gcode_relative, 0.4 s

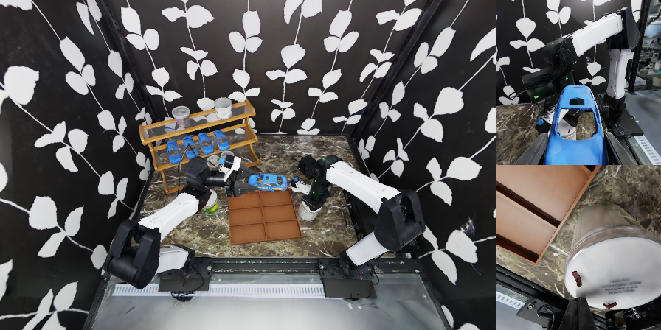R 204 -192 118, -14 -5 -99, 65 -76 -5, 2. L 209 49 311, -10 -99 6, -100 10 -2, 50. Camera -158 75 873, 61 0 -79, 1 -100 1

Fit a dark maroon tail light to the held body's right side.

T1 G91 G1 X27.8 Y30.9 Z41.6 A24.2 B-19.5 C12.8 S0.1
T2 G91 G1 X0.0 Y0.0 Z0.0 A0.0 B0.0 C0.0 S7.2
